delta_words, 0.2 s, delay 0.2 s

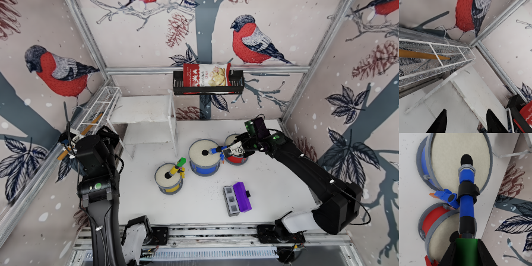R 167 638 462, -40 78 48, -35 -62 70, 24. L -358 449 386, -45 15 88, 58 -70 41, 43. Camera 879, 0 76 65, 100 0 0

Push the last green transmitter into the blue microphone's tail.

R right 2 up 3 near 1 tipaway 0 close 24 L right 50 up 14 away 26 tipnear 7 cw 16 tipleft 16 open 4
